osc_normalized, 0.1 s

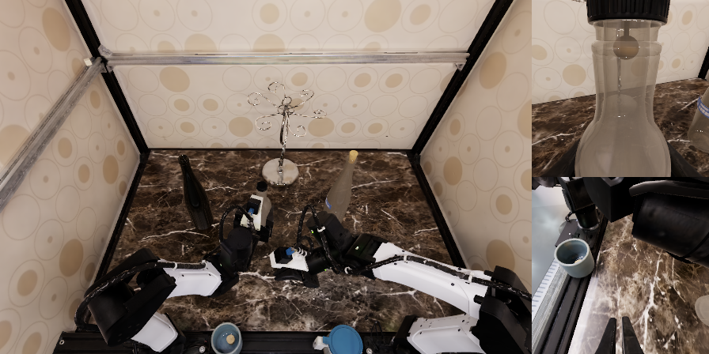R 143 21 168, -13 81 -57, 99 16 -1, 7. L 337 72 191, 95 -28 -9, -29 -96 -5, 64. Camera -127 54 899, 63 0 -77, 1 -100 0

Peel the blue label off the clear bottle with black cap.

[0.000, 0.000, 0.000, 0.000, 0.000, 0.000, 0.86, -0.047, -0.033, 0.000, -0.002, 0.003, -0.114, 0.52]
